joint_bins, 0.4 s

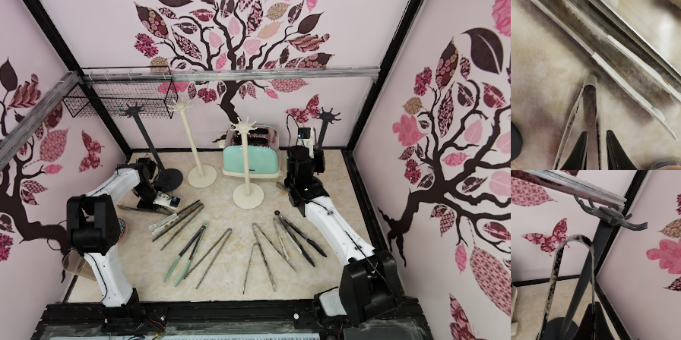R joints 17 82 66 5 48 -12, 434 -296 335, 85 -51 -12, -45 -83 33, 3. L joints 2 117 90 -63 1 102, 384 313 51, 0 0 -100, -98 18 0, 19. Camera -108 -95 883, 64 0 -77, -2 -100 -2

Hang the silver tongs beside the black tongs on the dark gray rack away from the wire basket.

124 134 133 134 126 131 0 128 128 128 128 128 128 52
